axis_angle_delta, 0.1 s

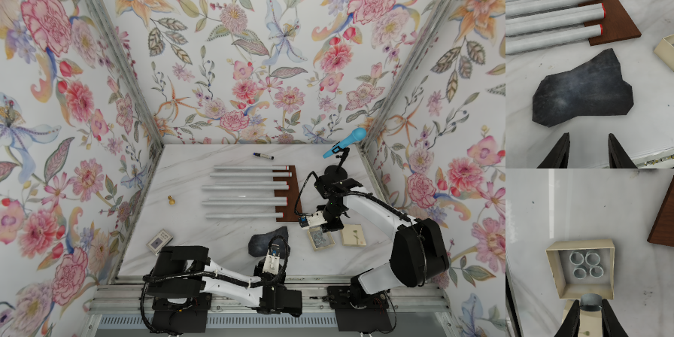R 224 -215 86, -7 2 -100, 99 15 -6, 20. L 103 -2 67, 77 -15 -62, -22 -97 -4, 37. Camera -133 63 887, 63 0 -77, -1 -100 0

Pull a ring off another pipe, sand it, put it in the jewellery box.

right position: 0.0 0.0 0.4; rotation: 0.73 -0.28 0.62 6.7; gripper: 0.0
left position: -0.3 0.1 1.7; rotation: -0.53 -0.32 -0.79 3.1; gripper: 3.7
